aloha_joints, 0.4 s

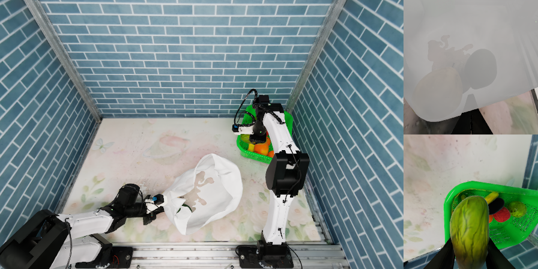R joints 0 121 118 -73 2 -80, 462 -313 158, 24 -2 -97, 95 -18 24, 41. L joints -28 73 9 20 38 32, 173 92 35, 21 -81 -55, -97 -23 -3, 0. Camera -115 -55 880, 64 -1 -77, 0 -100 1
[-0.492, 1.274, 0.160, 0.349, 0.660, 0.563, 0.00, -0.007, 2.107, 2.064, -1.281, 0.028, -1.400, 0.44]

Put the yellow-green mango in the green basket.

[-0.496, 1.280, 0.152, 0.323, 0.647, 0.558, 0.00, -0.181, 2.248, 2.346, -1.230, 0.002, -1.410, 0.00]
